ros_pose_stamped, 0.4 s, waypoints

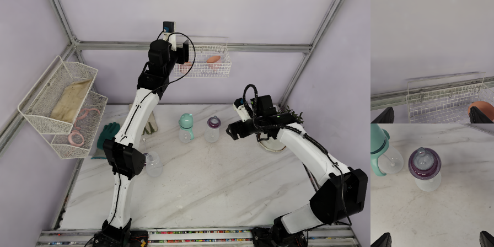R 384 -168 219, 55 30 -78, 45 -89 -2, 90. L 587 89 498, 95 -29 10, -29 -96 3, 76. Camera -143 82 870, 65 -3 -76, -2 -100 2
right_pose: {position: {x: 0.3840, y: -0.1678, z: 0.2192}, orientation: {x: -0.919, y: -0.218, z: -0.318, w: 0.087}}
right_gripper: {position: 0.0896}
left_pose: {position: {x: 0.5870, y: 0.0885, z: 0.4982}, orientation: {x: 0.665, y: -0.087, z: 0.732, w: 0.121}}
left_gripper: {position: 0.0756}

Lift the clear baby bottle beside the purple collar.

right_pose: {position: {x: 0.3427, y: -0.0880, z: 0.1769}, orientation: {x: -0.776, y: -0.372, z: -0.480, w: 0.170}}
right_gripper: {position: 0.0905}
left_pose: {position: {x: 0.4832, y: 0.1267, z: 0.4060}, orientation: {x: 0.779, y: -0.139, z: 0.601, w: 0.110}}
left_gripper: {position: 0.0758}
